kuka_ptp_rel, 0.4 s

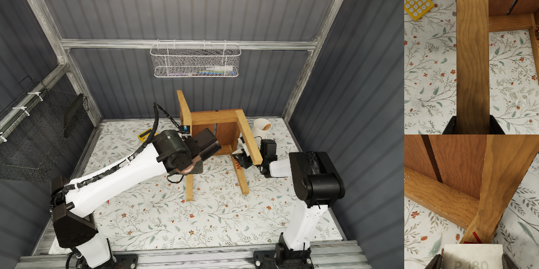R joints 2 107 45 27 -28 -20, 447 -213 63, 71 50 -50, 58 -82 1, 54. L joints -60 99 106 -79 -29 -57, 253 28 262, 55 1 -83, 2 -100 0, 28. Camera -121 -5 805, 68 -3 -73, -2 -100 2

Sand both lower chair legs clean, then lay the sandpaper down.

R: PTP_REL {A1 0.08, A2 0.20, A3 0.02, A4 0.20, A5 0.07, A6 0.05}
R: GRIP(50.1)
L: GRIP(19.0)
